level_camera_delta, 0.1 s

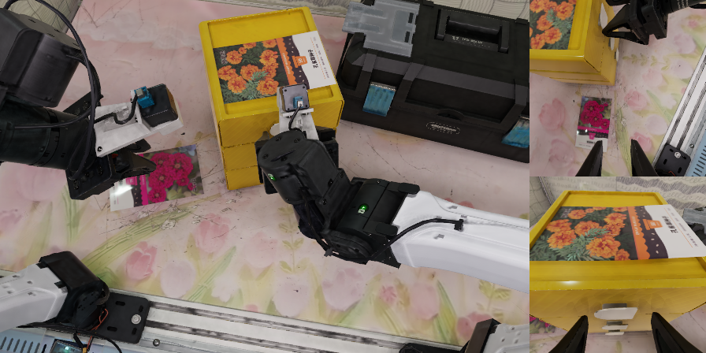R 38 550 367, -16 43 89, 98 -3 19, 61. L -148 473 281, 50 81 32, 30 18 -94, 27. Camera 744, 1 88 48, 100 -1 0

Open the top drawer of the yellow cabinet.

R495499508500499501495 L500500500500500500500
